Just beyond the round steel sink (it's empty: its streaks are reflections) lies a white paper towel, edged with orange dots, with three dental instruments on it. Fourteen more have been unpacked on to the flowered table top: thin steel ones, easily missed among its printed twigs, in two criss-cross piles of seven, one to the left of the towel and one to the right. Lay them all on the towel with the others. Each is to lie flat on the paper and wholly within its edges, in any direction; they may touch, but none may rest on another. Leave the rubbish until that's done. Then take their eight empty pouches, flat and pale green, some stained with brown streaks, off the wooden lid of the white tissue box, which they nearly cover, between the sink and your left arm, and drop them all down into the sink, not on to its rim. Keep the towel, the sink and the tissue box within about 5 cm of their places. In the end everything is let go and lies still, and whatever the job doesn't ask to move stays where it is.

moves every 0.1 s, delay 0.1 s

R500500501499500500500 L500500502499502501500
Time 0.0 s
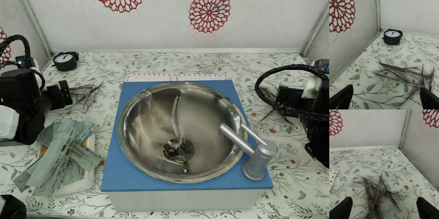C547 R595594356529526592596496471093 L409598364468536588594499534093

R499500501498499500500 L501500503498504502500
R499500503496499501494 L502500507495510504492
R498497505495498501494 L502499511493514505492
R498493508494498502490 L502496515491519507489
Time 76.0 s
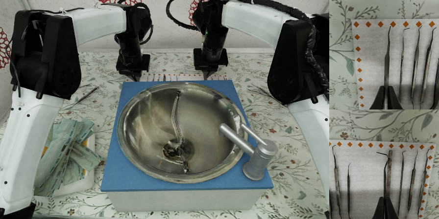C547 R535610392500598522600501495002 L474612391499598520600502495005

R494514505505504500498 L502503508506499499496
R495511506505503500498 L501502506505499499496
R494503508506503500498 L502494507506500499496
R494498509507502500498 L502494506505500499496
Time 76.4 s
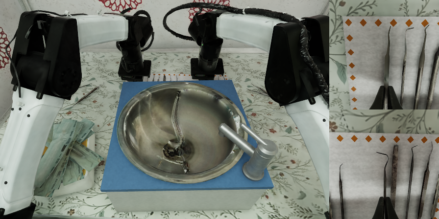C547 R534617391501598520600500493002 L474618392499598521600502496005

R494499507506502500498 L501493505504500499496
R495502504504502499498 L501491505504500499495
R496500504504502499498 L500493504504500499495
R495500505505502500498 L500494503503500499495
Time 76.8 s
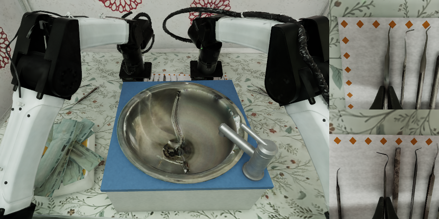C547 R534620392501598522600501493002 L474620393500597523600501496006

R496503504504502499498 L499496501
R496501503504502499498 L499496500
R496495505504502499498 L499495499
R496495504504502499498 L499495499
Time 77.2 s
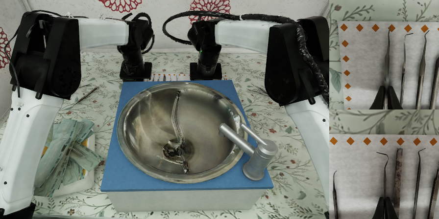C547 R534622392501597523600501493002 L475620393500597525600501496006

R496495503503501499498 L499495499
R496495503503501499498 L499495499
R496495502503501499498 L499495499
R497495502503501499498 L499495499
R498496502 L499495499
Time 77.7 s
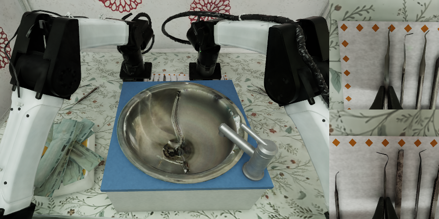C547 R533622392501597524600500492002 L475620393500597525600501496006

R500496502 L499495499
R501497501 L499495499
R501497500 L499496499
R501497500 L500496499
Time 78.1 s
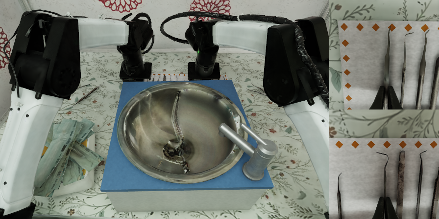C547 R533621393502597525600500492002 L475620393500597525600501496006

R501497500 L500496500
R500496500 L500496501
R500496500 L500496502
R500496500 L501496502
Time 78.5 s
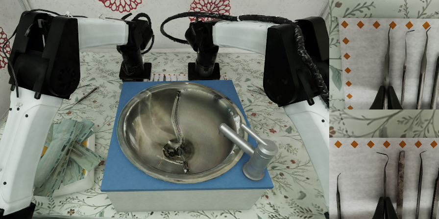C547 R533622393502597525600500492002 L474620393500597524600501496006

R500496500 L501496502
R500497500 L501497502
R500497500 L501498502
R500496500 L501499502
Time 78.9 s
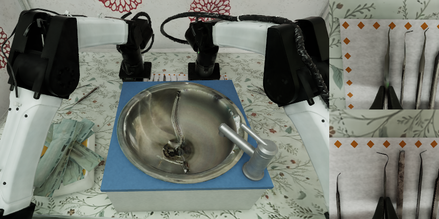C547 R533622393503597525600500492002 L474619393500597525600501496006

R500496501 L501499502
R500496500 L500499502
R499496500 L501499502
R499497500
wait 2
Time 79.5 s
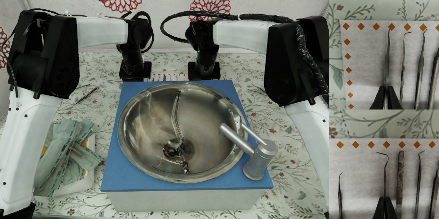C547 R533621393502597526600500492002 L475619393501597525600500496006

hold
hold
hold
R500501500500500500514 L499502500500500500514
R500501500500500500513 L500502500500500500508
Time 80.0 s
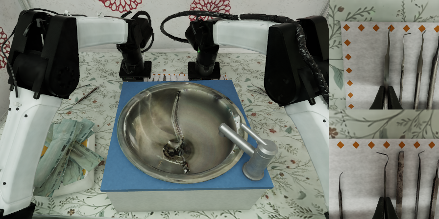C547 R533621393502597526600500492003 L475618393501597525600500496006

R500500500500500500511 L500502500500500500506
hold
hold
hold
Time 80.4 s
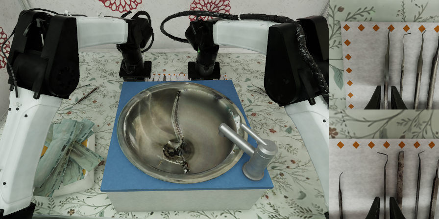C547 R533621393502597526600500492015 L475618393501597526600500496014

hold
R500493500 L500496499
R500486500 L500491499
R502471500 L499477499
R503456501500499501500 L498465499
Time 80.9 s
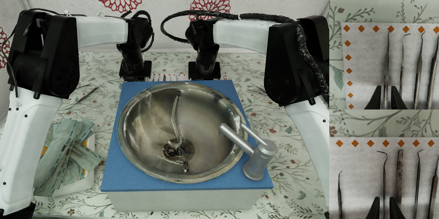C547 R533620392503597525600500492015 L475618393501597526600500496014

R515455498500495501500 L493459496499502501500
R527461493498491500500 L487460492498503501500
R542477489496487499500 L478470487497506502519
R548490489495485498500 L471478486497508502519
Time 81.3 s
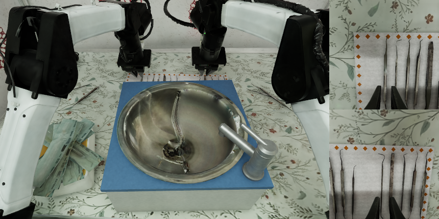C547 R536605392500596528600501496015 L474607394502596527600500494018

R547499489495483498500 L466484486497509502510
R527502495497485500500 L475493488496508501500
R523501497499484501500 L475498488496510501500
R526500497500482502500 L473501486496513501500
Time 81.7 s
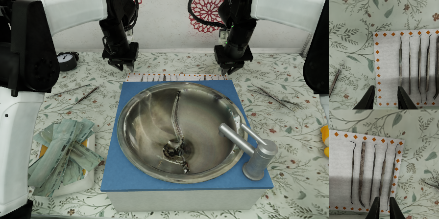C547 R552604388501597522600498506015 L465601393502596527599501489032

R534499493499481501500 L466501484496514501500
R527497497500485502500 L473497491499511500500
R529497498501485502500 L473495493500512500500
R528500495500483502500 L473497492500514500500
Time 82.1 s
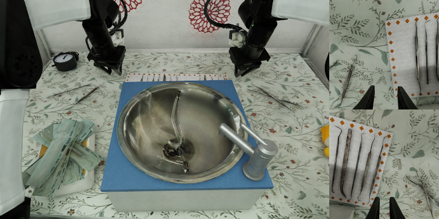C547 R561603386498598520598498518015 L456602390503597523598501481032

R534502491499481502500 L469499488499516500500
R525501494500484502500 L476499491499512499500
R527501493500484502500 L474499492500512499500
R527501491500483502500 L474500491500514499500
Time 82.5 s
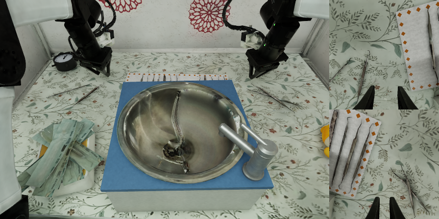C547 R574603383495598518595499531015 L445601388505597522595501470032

R532502488499481502500 L470501487499516499500
R524501491499485502500 L476500490499512499500
R526503489499485502500 L478501491499511500500
R525506484498485502500 L483504490499511499500
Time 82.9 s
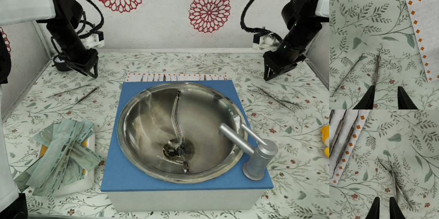C547 R584603380494598518591498542015 L435601387507597521592502460032

R526507481497484503500 L483506488498512499500
R519505486498487503500 L487505490499509499500
R514508488498489503500 L489507493499507499500
R507512487498491503500 L494510494499506498500
